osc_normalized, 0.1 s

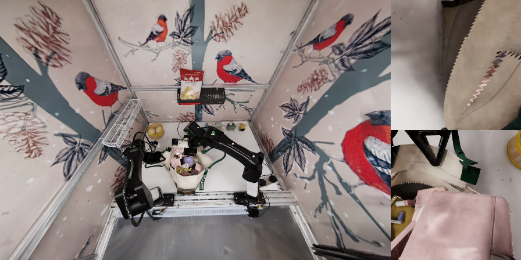R 230 127 302, 20 59 -78, 96 3 26, 72. L 220 280 174, 25 -53 -81, -5 -84 54, 10. Camera -120 59 884, 65 -1 -76, -2 -100 0

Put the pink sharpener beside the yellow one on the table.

[0.042, -0.077, 0.011, 0.010, 0.005, -0.053, 0.31, 0.000, 0.000, 0.000, 0.000, 0.000, 0.000, 0.89]
